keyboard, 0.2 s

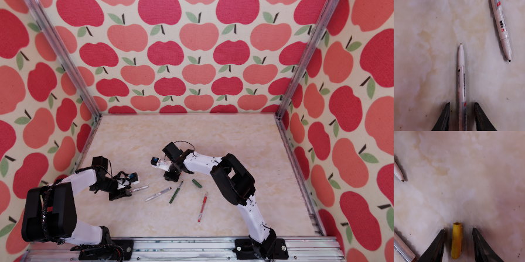R -148 872 435, -45 88 12, 25 0 97, 39. L -328 871 354, 44 89 14, 31 -1 -95, 34. Camera 886, -1 77 64, 100 1 0

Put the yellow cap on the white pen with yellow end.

R> x39 L> a1 x34
